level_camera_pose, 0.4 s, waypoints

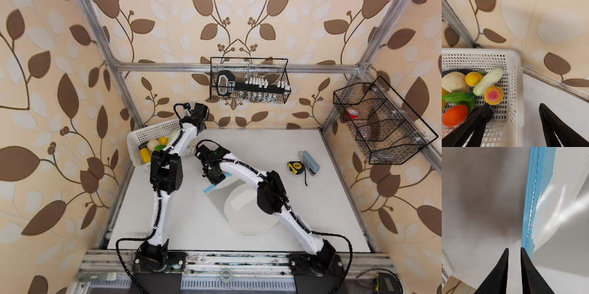R -44 854 484, -13 98 15, 61 20 -77, 18. L -161 723 729, -33 67 66, 90 0 44, 77. Camera 889, 0 78 63, 100 0 0
R489714371487598515561520423018 L460681432467567566590500544077

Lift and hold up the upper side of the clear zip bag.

R489715376485597518561523424007
